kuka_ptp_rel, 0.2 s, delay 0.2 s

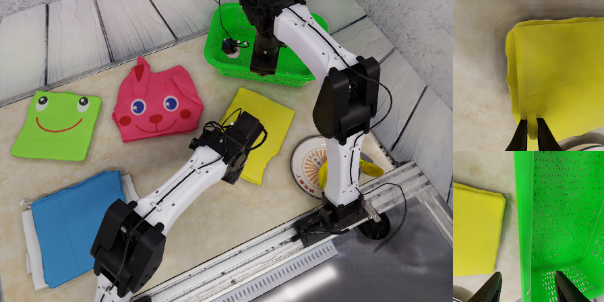R joints 2 121 113 -72 9 -54, 454 -320 136, 20 -15 -97, 79 -56 25, 55. L joints -61 129 106 -54 -3 -100, 241 -125 46, 16 -18 -97, 61 -76 24, 9. Camera 4 2 809, 34 -15 -93, -42 -91 0

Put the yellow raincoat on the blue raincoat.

R: GRIP(55.1)
L: PTP_REL {A1 -0.12, A2 -0.18, A3 -0.30, A4 0.27, A5 -0.13, A6 -0.18}
L: GRIP(0.6)
